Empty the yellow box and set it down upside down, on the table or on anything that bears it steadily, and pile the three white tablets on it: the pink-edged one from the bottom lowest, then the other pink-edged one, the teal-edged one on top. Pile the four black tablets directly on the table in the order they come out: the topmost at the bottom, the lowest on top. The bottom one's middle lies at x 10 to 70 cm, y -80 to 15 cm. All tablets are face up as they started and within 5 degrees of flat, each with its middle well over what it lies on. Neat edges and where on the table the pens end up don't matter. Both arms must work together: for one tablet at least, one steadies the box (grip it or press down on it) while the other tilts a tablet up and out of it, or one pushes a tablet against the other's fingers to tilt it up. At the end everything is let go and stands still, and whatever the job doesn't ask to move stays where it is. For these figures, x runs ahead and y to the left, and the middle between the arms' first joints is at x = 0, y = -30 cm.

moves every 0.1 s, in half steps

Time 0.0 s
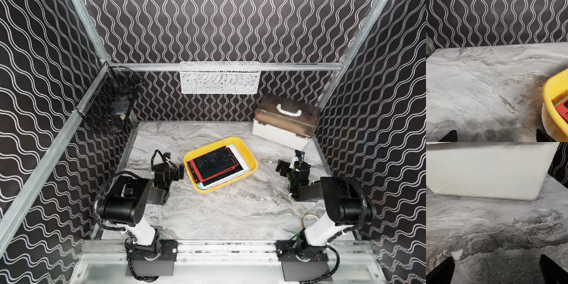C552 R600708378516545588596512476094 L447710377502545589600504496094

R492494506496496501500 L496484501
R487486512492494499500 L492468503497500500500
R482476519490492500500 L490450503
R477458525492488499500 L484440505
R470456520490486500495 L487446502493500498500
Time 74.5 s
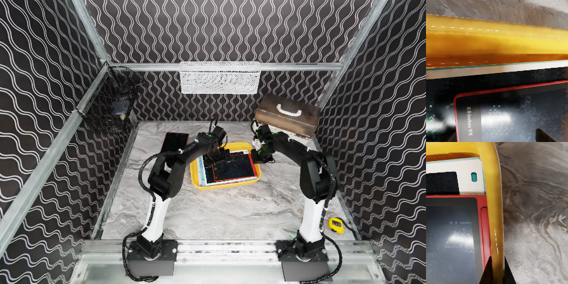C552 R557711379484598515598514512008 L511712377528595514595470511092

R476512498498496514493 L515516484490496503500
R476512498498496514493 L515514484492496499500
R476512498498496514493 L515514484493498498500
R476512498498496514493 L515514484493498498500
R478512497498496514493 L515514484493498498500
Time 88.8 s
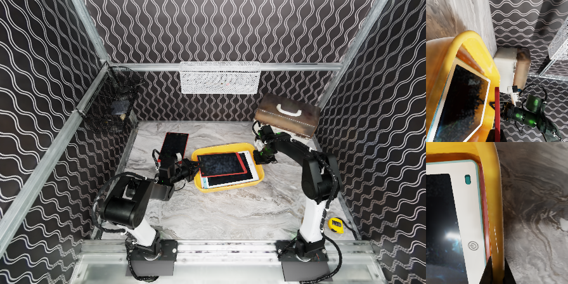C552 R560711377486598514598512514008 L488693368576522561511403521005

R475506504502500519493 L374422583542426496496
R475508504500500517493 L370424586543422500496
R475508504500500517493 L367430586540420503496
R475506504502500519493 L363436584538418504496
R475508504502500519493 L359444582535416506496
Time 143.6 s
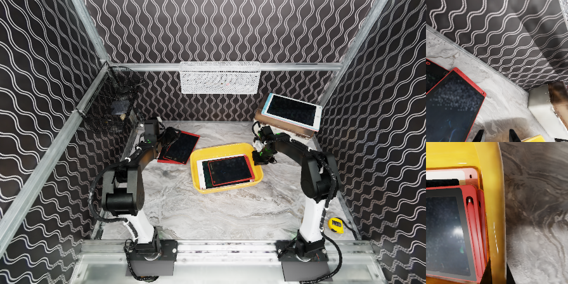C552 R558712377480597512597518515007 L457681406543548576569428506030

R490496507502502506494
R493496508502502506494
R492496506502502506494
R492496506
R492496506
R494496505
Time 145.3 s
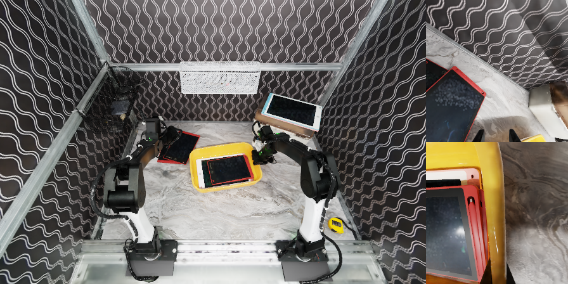C552 R557712378478597512597521514007 L459682409544551574570429508028

L530542540471504515492
L528550527468504517492
L524554519464504519500
L524558512464506519494
L525560506464506522500
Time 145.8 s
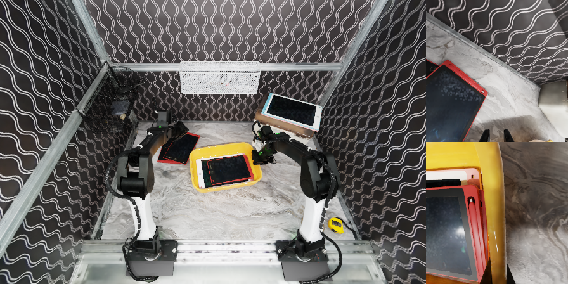C552 R557712378477597512597521514007 L467689416542566562575436516016

L524564499464506522494
L525564493463508523495
L524564489463508523495
L522562483464510525500
L521564474464510525500
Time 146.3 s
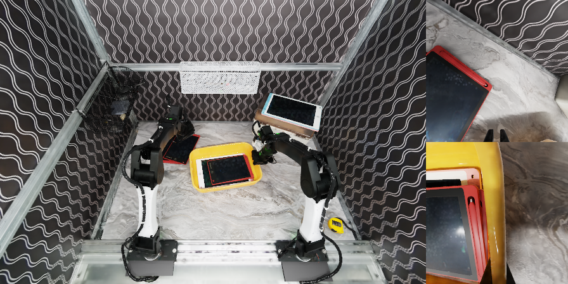C552 R557712378477597512597521514007 L474698418538580547582448522009

L520564467462510526500
L518564461462512526491
L516564458462512526491
L510584470470510520500
L505602484478506517500
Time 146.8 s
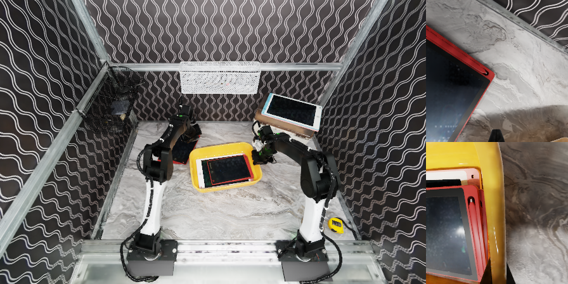C552 R556712378477597512597521514007 L481708416532589532589460523000

L496602491484502512500
L493590498490502510500
L490560500495502506500
L492542499498502507500
L477532500496502505500
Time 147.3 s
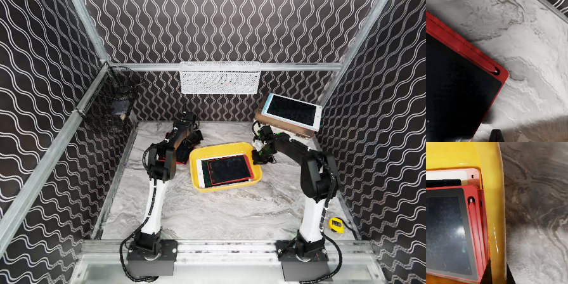C552 R556712378477597512597521515007 L481719416530591528590463524000

L460530500496502505500
L447528500495502506500
L437528500494500505500
L436526498492500506500
L442526496491502504500
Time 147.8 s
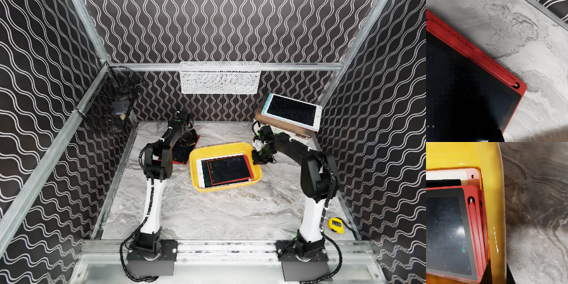C552 R556712378477597512597521515007 L472720419528591530590464525000

L445526494491504504500
L448522494491504502500
L461520492491504502500
L474520489491504502500
L494506482490504503500
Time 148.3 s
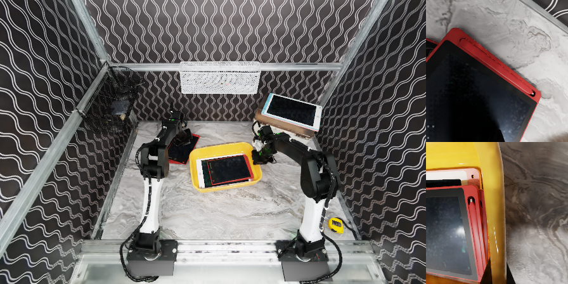C552 R556712378477597512597521515007 L466720420528591531590464524000

L510490477490504503500
L515450466490504503500
L516412458492502503500
L532382436494502502500
L545354421
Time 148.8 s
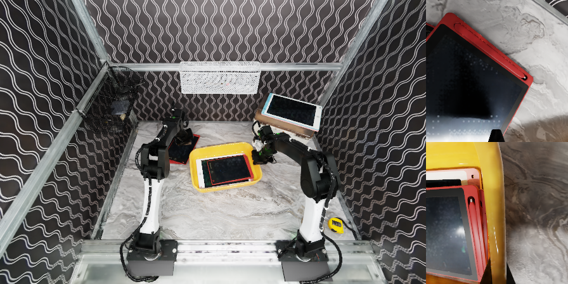C552 R556712378477597512597521515007 L469713414528592525591465524000

L562356403501500504514
L569382390496500508507
L575432380491500514513
L576470375486500521507
L571496371485498526521
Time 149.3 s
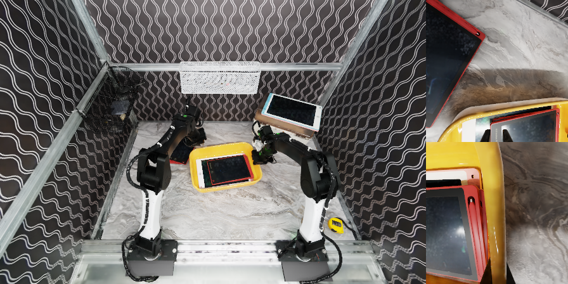C552 R556712378477597512597521515007 L488695394526593524593469518019

L566498372490498530515
L553494372497500532523
L546486372503500533516
L517482417504496525509
L491480462505492516500
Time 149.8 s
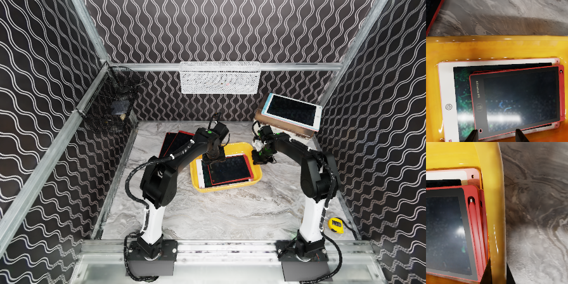C552 R556712378477597512597521515007 L505696370514597520598483511045

L471484495503488510500
L461488502501488512500
L469488496502492509500
L475488494500494507500
L480488493499496506500
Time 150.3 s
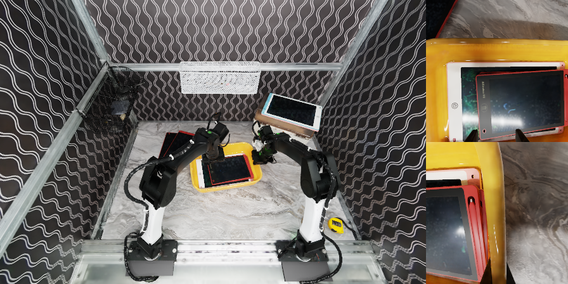C552 R556712378477597512597521515007 L502695371510597522598486515045

L484490495
L490494497
L496498498
hold
hold
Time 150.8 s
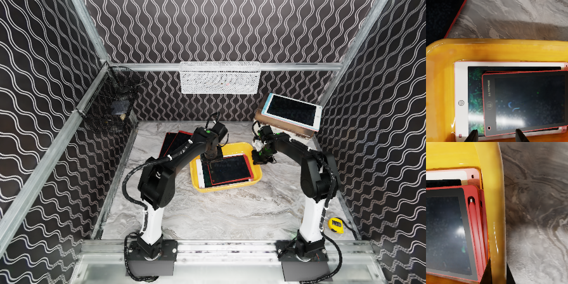C552 R556712378477597512597521515007 L500694370508597522598488516045

hold
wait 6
L479496551502496489482
L456492601500492477482
L429492642503488470473
L422506652501492469482
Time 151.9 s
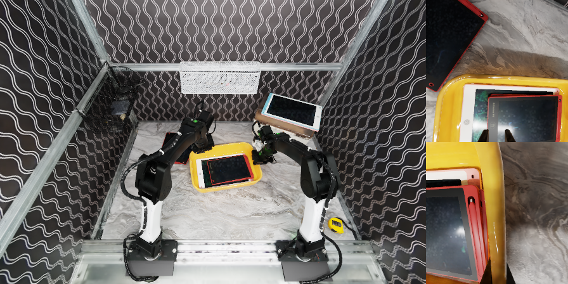C552 R556712378477597512597521515007 L490689386516595527594477525015

L437546636498502474480
L455570627497508477489
L483604610495512484500
L503624600496514488500
L515630569497514492500
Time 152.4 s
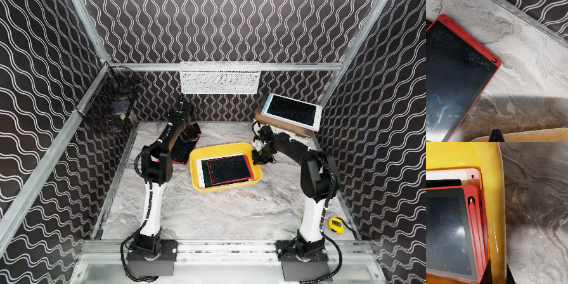C552 R556712378477597512597521515007 L478702411524593528590468528000

L517626542498512494500
L516608521499510496500
L512598519502508496500
L509592516500506497500
L508592511498506497500
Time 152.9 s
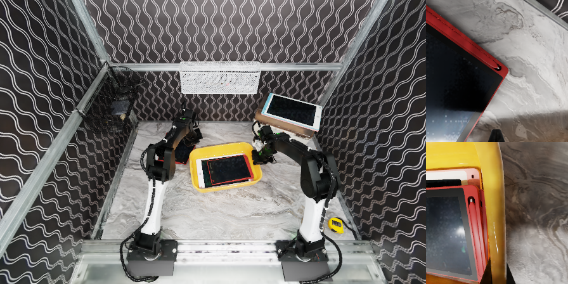C552 R556712378477597512597521515007 L479715415526593528591467526000

L508576507498506497500
L507560502496506498500
L506548501496506498500
L506544501496504498500
L506544498496504498500
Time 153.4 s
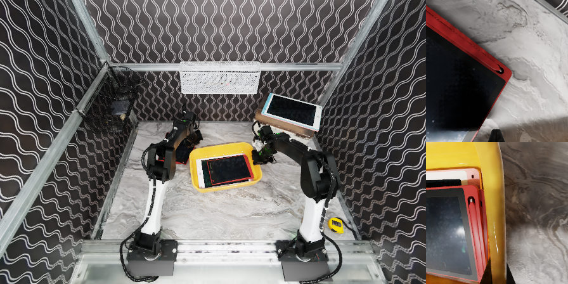C552 R557712378477597512597521515007 L480718415526592529591466525000

L506544498496504498500
L504542495494504499500
L504532495494504499500
L502516496
L502508499
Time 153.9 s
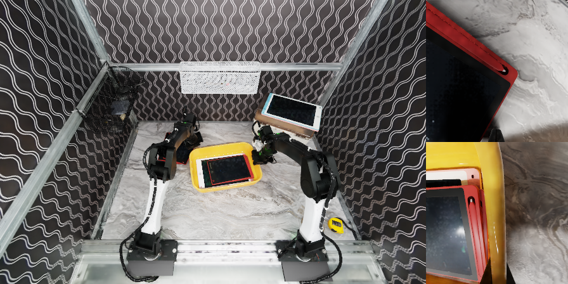C552 R557712378477597512597521515007 L480722415528592527591466524000

L500508497
L500508497
L500508497
L500508497
L500508497
L500508497
L500508497
L500508497
L500508497
L492508499
L483508500
L470510503
L461508505
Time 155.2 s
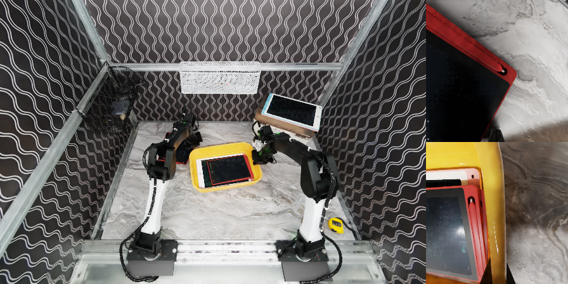C552 R557712378477597512597521515007 L480722415531591526590463523000

L450508507
L439508509499496508500
L430508510499494508500
L424508510498494511500
L424508510498494511500
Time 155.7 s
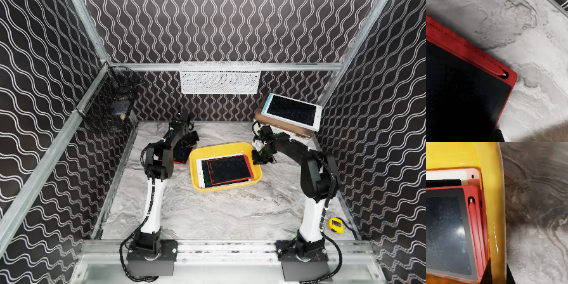C552 R557712378477597512597521515007 L476722418534590527589460521000

L426508506497494512500
L434508502497494512500
L440508497495494514500
L449508496495494514500
L452508493495494514500
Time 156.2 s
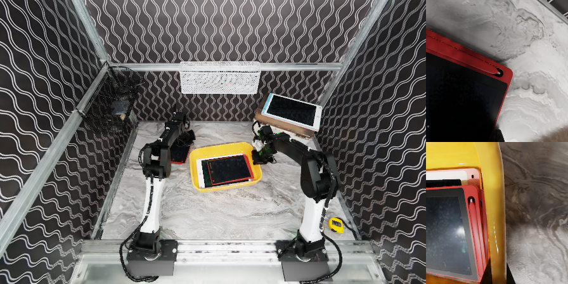C552 R557712378478597512597521515007 L472722419535590528589459520000

L464496489495492514500
L472482486495492514500
L479440479495492514500
L484398469495492514500
L502364443495492514500
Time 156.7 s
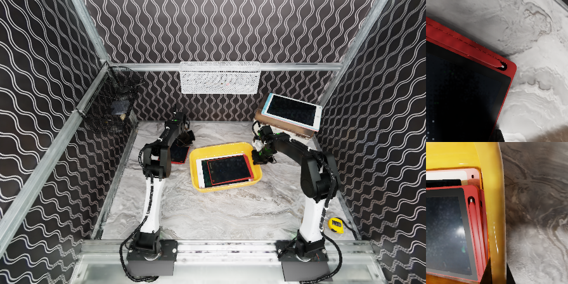C552 R557712378478597512597521515007 L470722416531592523590464523000

L526330428502494509500
L551314411509496506514
L571314401512498506507
L580354394510498510513
L582394390506498515507
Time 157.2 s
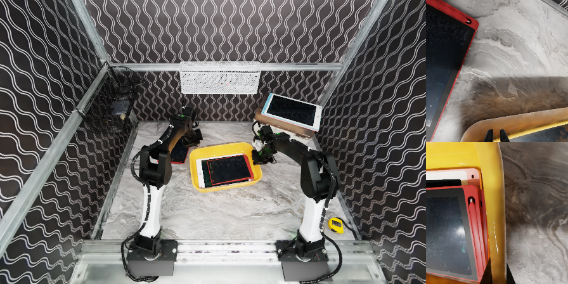C552 R557712378478597512597521515007 L483701398526594520593470520012

L576434382503498520521
L572448380505498524515
L562448380509498526523
L555440383517498525516
L527434427519494516509
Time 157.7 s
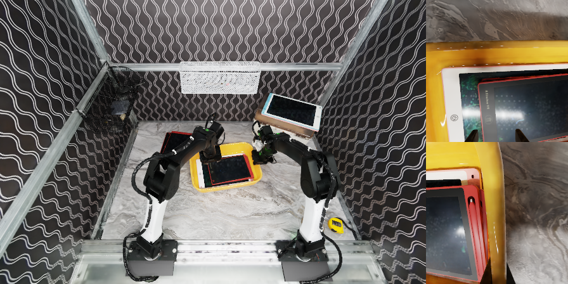C552 R557712378478597512597521515007 L502702372512598513598487512045

L499432468519490508500
L480436503518486501500
L471440512516484501500
L478442507514488499500
L482442503513490498500
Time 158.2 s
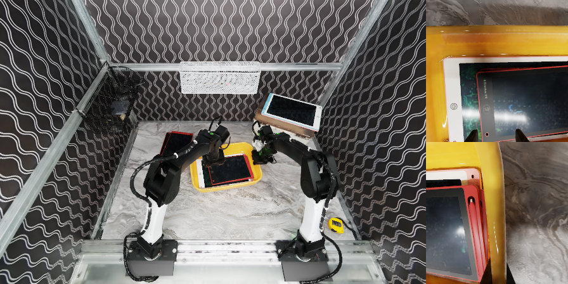C552 R557712378478597512597521515007 L502701370507598517599490514045

L487444502512494496500
L490454503510496497500
L494472499506498498500
L499492498
hold
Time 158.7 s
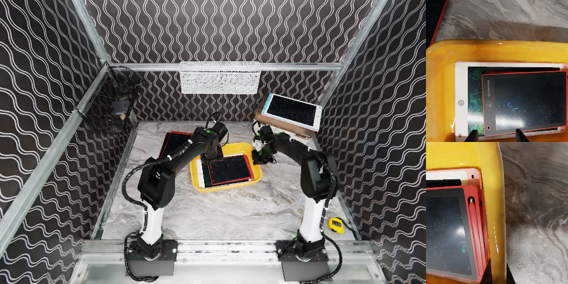C552 R557712378478597512597521515007 L501694370508597522598488516045

L502504499
L503504500
L503504500
L503504500
L503504500
L503504500
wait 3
R500510500500500497494 L495530504492502499500
R500518500501500494494 L488556507484502499500
R503518500501500494494 L482580509476502498500
R504518502501500494494 L479596509472504499500
R506518501501500494494 L490600503479506499500
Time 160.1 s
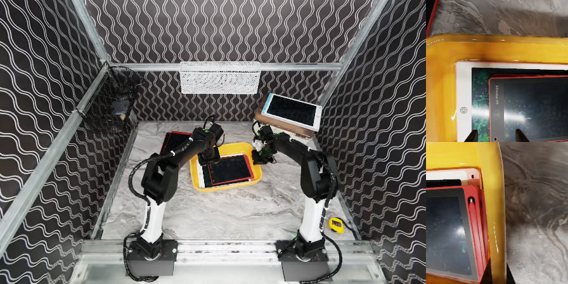C552 R557712378478597512597521515007 L497704372507599512598491519045

R504518502501500494494 L500598497488508497500
R504518502501502494494 L509574496495506496500
R503518500501502494494 L512560503499506496500
R506518501501500494494 L514552509504504495500
R504518499 L512548506502504496500
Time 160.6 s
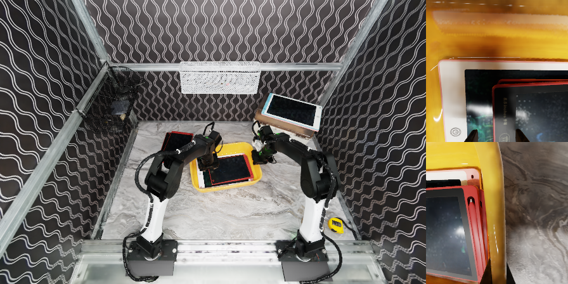C552 R556712378477597513597521515007 L496717371507599509598491518045

R504516499 L508546501
R503514498 L508532501
R502510499 L507526500
R502508499 L508520497
R502508499 L508514497
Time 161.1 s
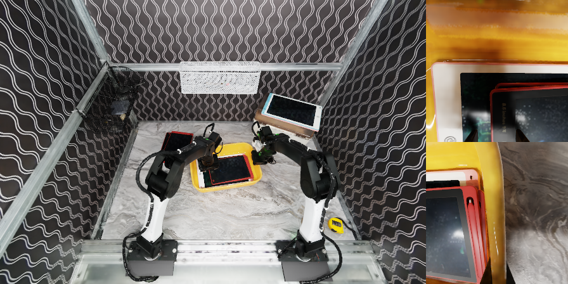C552 R557713378479597514597519514007 L497718372509599510598490518045

R500508497 L520514497
R500508497 L533514500
R500508497 L544514505
R500508497 L550514503
R502508496 L550514500
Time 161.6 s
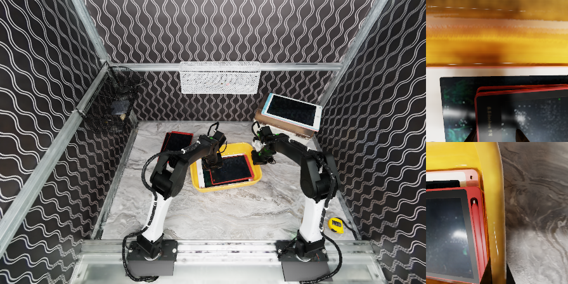C552 R557713378479597514597519514007 L502718374509599511598489517045

R502508496 L549514498
R502508496 L542512499495500496514
R500508497 L534508495496500491514
R498506497 L534506495497500490526
R496506495 L532506496497498490519
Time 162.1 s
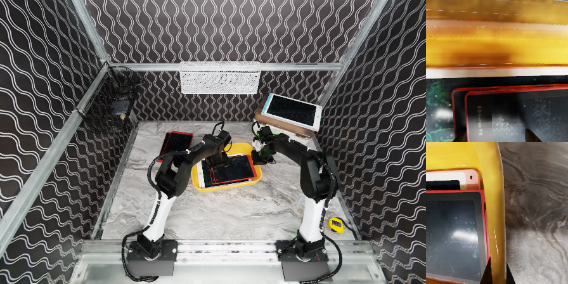C552 R557713378479597514597519514007 L508718375512599511598487516072

R495506496 L528508494496498491510
R494506495 L524510495495498496516
R491506494 L529508495495500496516
R491506494 L530510497495500496509
R491506494 L525510493
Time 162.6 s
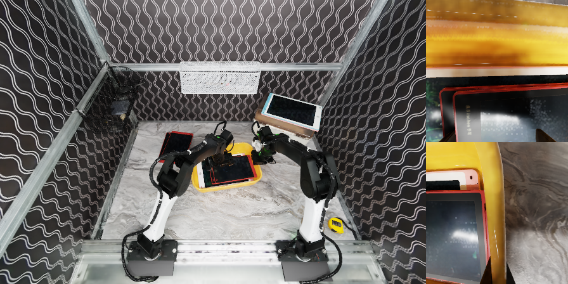C552 R557713378480597514597518515007 L511717376513599511598485517092

R491506494 L526508495
R491506494 L526508495
R491506494 L525508496
R491506494 L524508495
R492506493 L524508495
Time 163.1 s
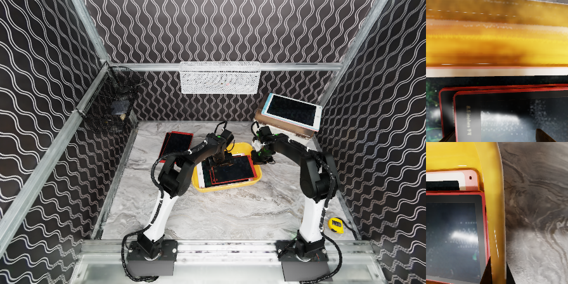C552 R557713379481597515597517515007 L511717376512599510598487518093

R492506493 L525506496
R492506493 L525506496
R494506492 L524506495
R494506492 L522506493
R494506492 L522506493498502494500
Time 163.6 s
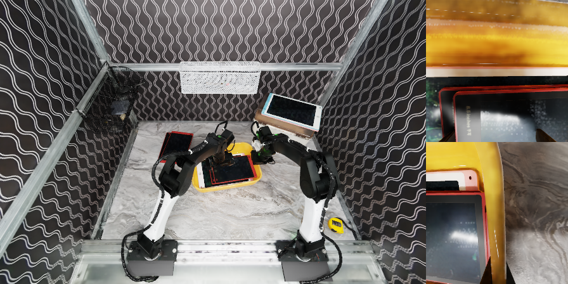C552 R557713379481597515597517515007 L511717376511599510598488518093

R494506492 L521506494498502494500
R492506493 L521506494498502494500
R494506492 L521506494498502494500
R494506492 L521506494498502494500
R492506493 L521504494498502494500
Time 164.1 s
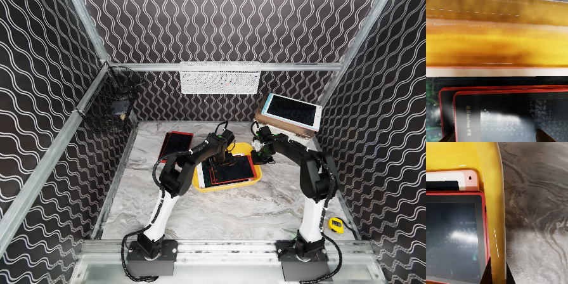C552 R557713379481597515597517515007 L511718376510599510598489518093

R494506492 L521504494500502493500
R494506492 L521504494500502493500
R492506493 L521504494498502491500
R492506493 L519504496498502491500
R494506492 L519504496500502493500
R494506492 L519504496498502491500
R492506493 L528496497501506484500
R494506492 L537488499500510477500
R494506492 L536476495501512472500
R492504493 L536464491502514466500
R492506493 L533456487502518463500
